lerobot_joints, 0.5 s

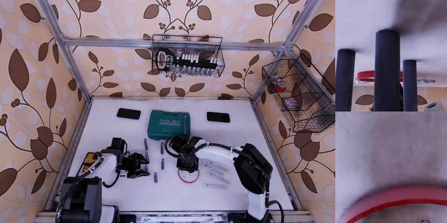R joints 49 114 77 -53 0 58, 237 -32 17, 0 0 -100, -17 -99 0, 27. L joints -3 80 38 -38 49 -103, 220 165 72, 6 -75 -65, 100 9 0, 50. Camera -107 92 909, 63 -3 -77, -2 -100 3
{"right_j1.pos": 48.7, "right_j2.pos": 114.3, "right_j3.pos": 77.4, "right_j4.pos": -53.1, "right_j5.pos": 0.2, "right_j6.pos": 58.4, "right_grip.pos": 29, "left_j1.pos": -3.1, "left_j2.pos": 80.4, "left_j3.pos": 37.5, "left_j4.pos": -38.1, "left_j5.pos": 48.6, "left_j6.pos": -103.1, "left_grip.pos": 54}

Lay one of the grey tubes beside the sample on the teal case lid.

{"right_j1.pos": 48.7, "right_j2.pos": 114.3, "right_j3.pos": 77.4, "right_j4.pos": -53.1, "right_j5.pos": 0.1, "right_j6.pos": 58.4, "right_grip.pos": 0, "left_j1.pos": -3.1, "left_j2.pos": 80.3, "left_j3.pos": 37.5, "left_j4.pos": -38.2, "left_j5.pos": 48.6, "left_j6.pos": -103.1, "left_grip.pos": 0}
